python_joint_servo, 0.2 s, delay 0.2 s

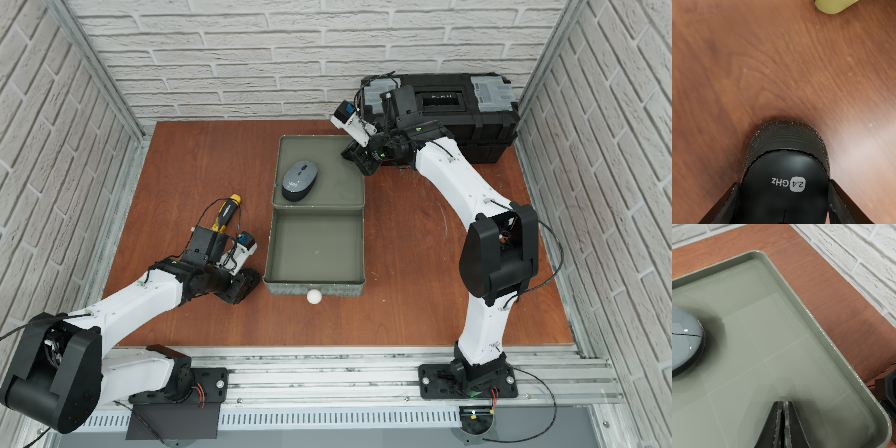R joints 20 108 98 -38 -28 -29, 449 -63 222, 40 65 -65, 85 -52 1, 0. L joints -21 70 29 -25 6 12, 227 200 31, 34 -24 -91, -56 -83 1, 57. Camera -141 -39 908, 51 1 -86, -1 -100 -2
right.servo_j([0.353, 1.881, 1.717, -0.662, -0.488, -0.498])
right.gripper.move(0.000)
left.servo_j([-0.359, 1.224, 0.502, -0.435, 0.102, 0.203])
left.gripper.move(0.057)

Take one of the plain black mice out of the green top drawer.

right.servo_j([0.356, 1.895, 1.712, -0.679, -0.476, -0.491])
left.servo_j([-0.353, 1.226, 0.502, -0.438, 0.107, 0.200])
left.gripper.move(0.076)
